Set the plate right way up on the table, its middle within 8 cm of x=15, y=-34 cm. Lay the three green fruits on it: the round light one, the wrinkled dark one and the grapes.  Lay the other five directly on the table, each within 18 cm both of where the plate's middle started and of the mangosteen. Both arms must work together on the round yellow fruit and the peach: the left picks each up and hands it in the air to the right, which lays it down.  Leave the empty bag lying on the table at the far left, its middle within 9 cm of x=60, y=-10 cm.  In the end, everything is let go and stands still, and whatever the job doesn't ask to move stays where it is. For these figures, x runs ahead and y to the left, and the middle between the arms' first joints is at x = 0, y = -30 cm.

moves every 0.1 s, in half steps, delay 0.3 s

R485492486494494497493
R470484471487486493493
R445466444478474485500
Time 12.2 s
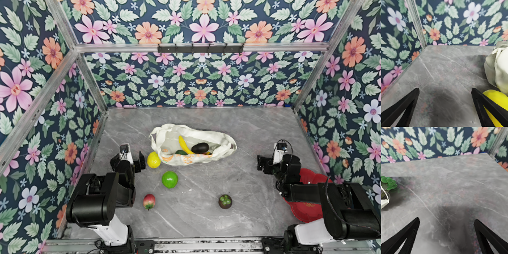C551 R588706370496548587600510499096 L425701370480528594598507519095

R424458426468464479500
R409460407456456474500
R406470390446454469500
R409492370435452463500
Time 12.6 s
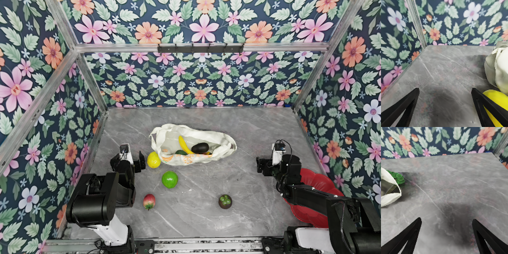C551 R583702365491552585600507507089 L425701370480528594598507519095

R414506360433452458500
R420520354432452453500
R426526356434454452500
R429532358437454453500
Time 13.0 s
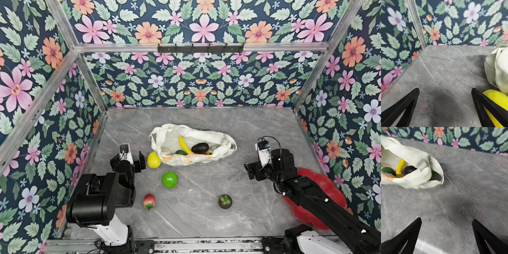C551 R563691351474568569594500535089 L425701370480528594598507519095

R433530365440458454500
R444544389451466461500
R453560412461474467500
R477570447474488478500
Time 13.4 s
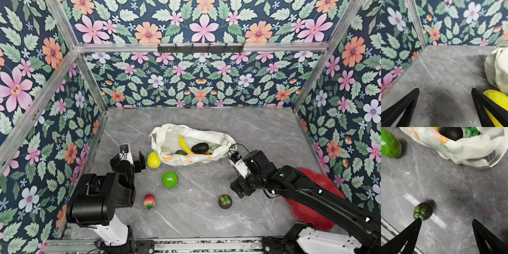C551 R544693331473589536577498564089 L425701370480528594598507519095

R489564476484496488500
R497538495494502497500
R501522497
R501510497
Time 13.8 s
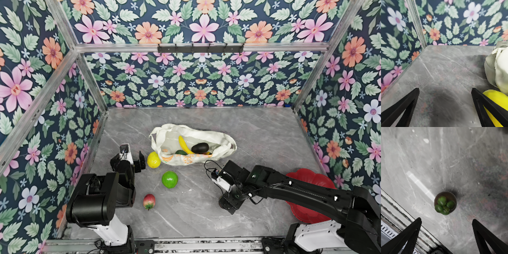C551 R536702318484598514565499576089 L425701370480528594598507519095

R503508496
R506508494
R509508495495502496500
R509508495495502496500
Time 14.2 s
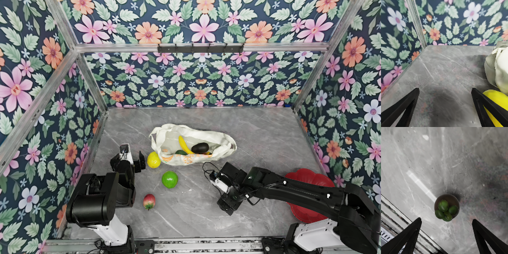C551 R535705318484598514565500576089 L425701370480528594598507519095

R508506493
R506504494
R506502494
R505502497
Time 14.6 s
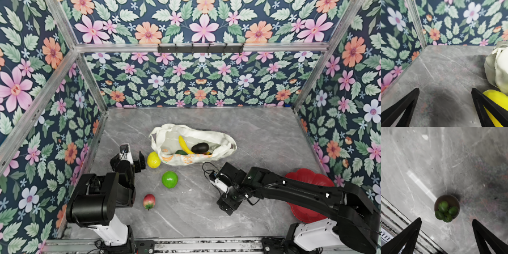C551 R535706318484598514565500576089 L425701370480528594598507519095

R505502497
hold
hold
hold
